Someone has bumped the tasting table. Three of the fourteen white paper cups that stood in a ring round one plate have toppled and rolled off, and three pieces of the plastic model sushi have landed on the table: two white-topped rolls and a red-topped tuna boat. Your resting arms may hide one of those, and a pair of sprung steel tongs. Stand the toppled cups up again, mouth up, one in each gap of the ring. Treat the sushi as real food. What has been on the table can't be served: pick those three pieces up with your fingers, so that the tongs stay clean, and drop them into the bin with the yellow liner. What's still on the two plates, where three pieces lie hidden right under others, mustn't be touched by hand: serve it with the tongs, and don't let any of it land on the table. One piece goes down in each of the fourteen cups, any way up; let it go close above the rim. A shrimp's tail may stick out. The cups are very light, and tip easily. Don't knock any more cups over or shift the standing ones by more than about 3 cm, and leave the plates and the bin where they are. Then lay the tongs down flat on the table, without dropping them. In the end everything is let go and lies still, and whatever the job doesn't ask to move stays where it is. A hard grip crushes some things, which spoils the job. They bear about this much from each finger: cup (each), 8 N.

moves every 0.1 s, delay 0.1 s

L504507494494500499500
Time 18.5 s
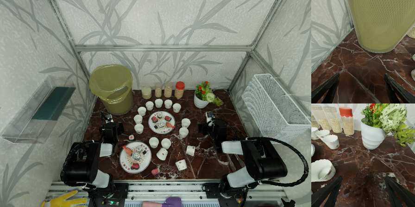C550 R583701379493547588599491513094 L427702374469546584595506532094

L507514488488501498500
L514515481481501496500
L520510479478502495500
L528501480476503493460
L530500478474503493460
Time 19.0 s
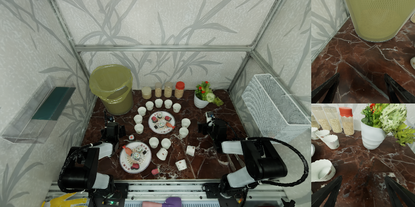C550 R583701379493547588599491513094 L432706369474562574596508527076

L532501475472503492477
L532502472471503492500
L532501471471503492500
L533500471472504492500
L533501471471504492500
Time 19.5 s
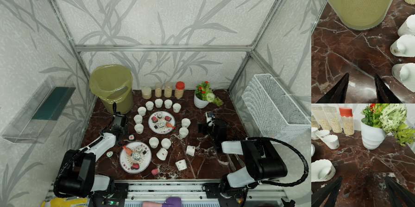C550 R583701379493547588599491513094 L446703364486583555598505518054

L532503470470504493500
L530501474473503494500
L528499477476503494500
L521498485483502496500
L516497492489502497500
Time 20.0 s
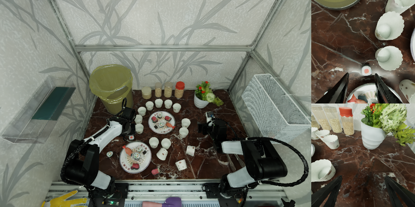C550 R583701379493547588599491513094 L458702359496595531599501510054

L509497494493500498500
L505497495495500499500
L502497496497499499500
L501497498
L501497499
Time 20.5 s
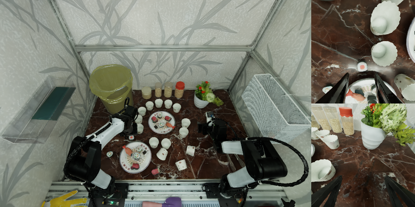C550 R583701379493547588599491513094 L460702357497596526600500510054

L501497499
L501498499
hold
hold
hold
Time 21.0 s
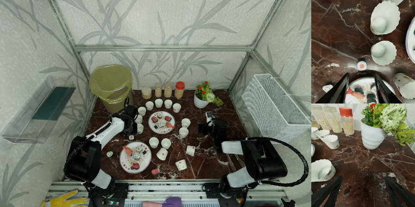C550 R583701379493547588599491513094 L460702357497597525599500511054

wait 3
L501504504503502500500
L501509507506504500500
L501518507507504500500
L499526503506504500500
L498529502505503500500
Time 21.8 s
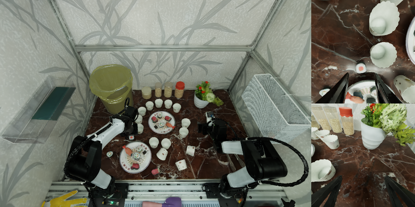C550 R583701379493547588599491513094 L461706358499596528600499509054

L499529503504503500500
L498528501502502501500
L497526497500502502500
L496517498
L497510499
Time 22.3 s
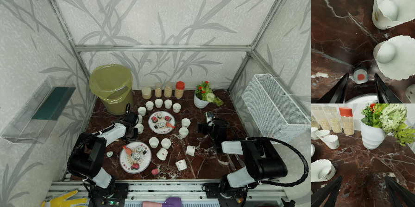C550 R583701379493547588599491513094 L461715356499596527600499508054

L497505500
L497505499
L496505498500502502495
L496505497500502502495
L496504497500501502494
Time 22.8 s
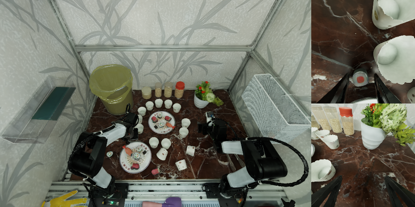C550 R583701379493547588599491513094 L461716357499596528600499507049

L497503498500501501494
L498501500500500501494
L499500501500500500494
L499499501500500500494
L500499501500500500494
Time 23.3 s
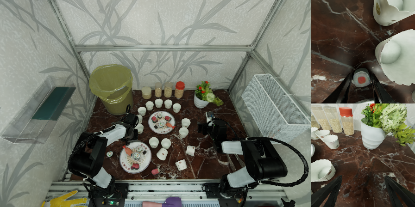C550 R583701379493547588599491513094 L460716356498596528600500506039

L500500500500500500494
L501500500500500500494
L500500500500499500494
L500499500500499500494
L500500500500499500495
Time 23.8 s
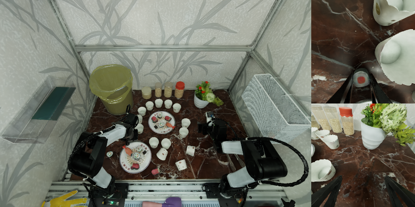C550 R583701379493547588599491513094 L460716356498596528600500506033

L500500500500499500495
L500500500500500500507
hold
L498492496498500500500
L497485492497500501500
L497469491496500501500
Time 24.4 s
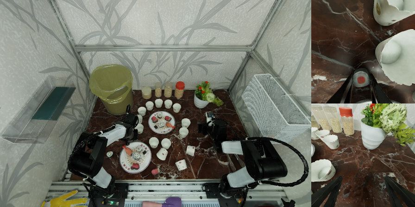C550 R583701379493547588599491513094 L460716355497596526600501506033

L497453492496500501500
L497440501502500501500
L497436504505501500500
L493435503507501501500
L490433504507501502500
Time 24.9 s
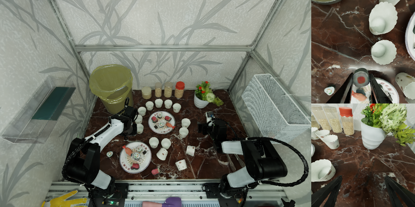C550 R583701379493547588599491513094 L460697358497595530600501506033

L488428509509501502500
L486425513511501502500
L485425517512502502500
L484426520513503502500
L482428526515503502500
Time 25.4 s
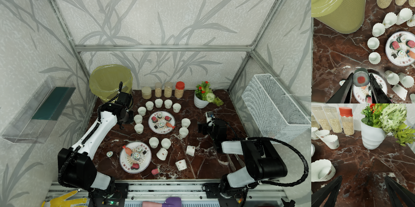C550 R583701379493547588599491513094 L457669367497589545600500506033

L482433532515503502500
L480442541516503502500
L479448548516504502500
L476454555518504502500
L477454562521505501500
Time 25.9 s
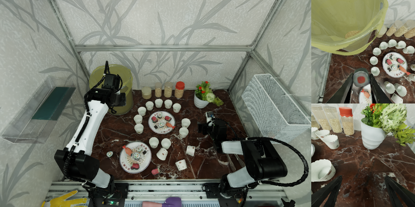C550 R583701379493547588599491513094 L447646383495578562600501507033

L476459566523505501500
L476463568524505501500
L478470563522505501500
L480473558520505500500
L485478544516504500500
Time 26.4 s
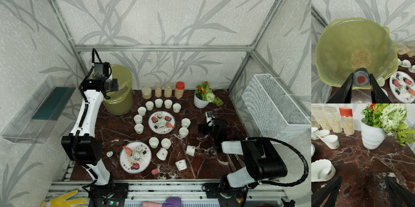C550 R583701379493547588599491513094 L435641406493565575600501508033

L488482534513503500500
L495482520510503500500
L499481513509503500500
L502480509508503500500
L502480508508503500500
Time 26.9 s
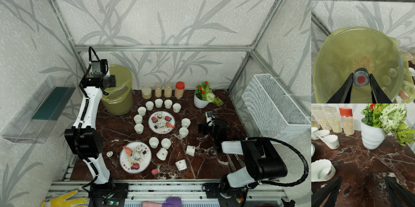C550 R583701379493547588599491513094 L432641413493562578600501508033

L502481507507503500500
L502482507507503500500
L501485506506503500500
L500491504504502500500
L499496502
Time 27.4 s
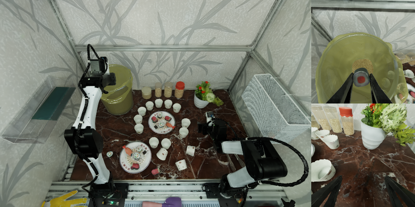C550 R583701379493547588599491513094 L432637415495557582600500506033

hold
hold
hold
hold
hold
L500501499500499500532
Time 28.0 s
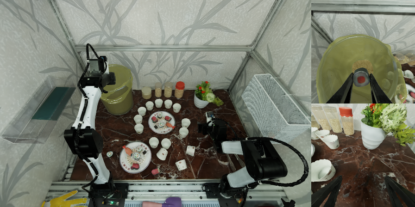C550 R583701379493547588599491513094 L432636415496556583600500505033

L500501500500499500532
L500501500500499500518
hold
L500502499
L500502499
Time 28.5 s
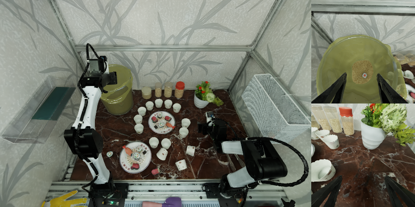C550 R583701379493547588599491513094 L432636415496556583600500505064

L501502499
L500503499
L502503491498502501500
L503503483497505501500
L504503466495509502500
L505497451494513503500
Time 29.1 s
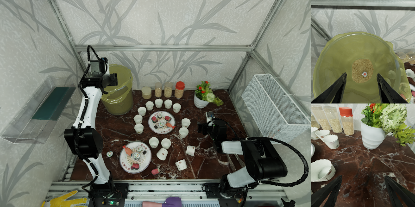C550 R583701379493547588599491513094 L433641413497559580600501503064

L504494434493516504500
L505496425492519504500
L507506420490521504500
L508514419489522504500
L508523421489523504500
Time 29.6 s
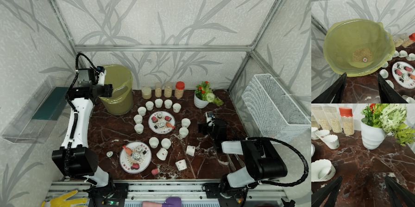C550 R583701379493547588599491513094 L431639387508565575599505486064

L509528423489524504500
L509534427489524504500
L510537430490524504500
L510543435490524503500
L509547439491523503500
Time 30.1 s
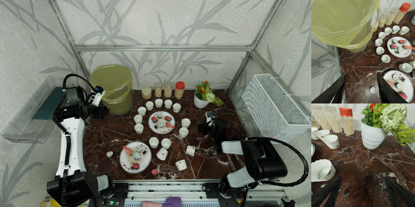C550 R583701379493547588599491513094 L430652361518575564593508464064

L509551445491523503500
L509554449492522503500
L508556455493521503500
L508558459494520503500
L507558465495519503500
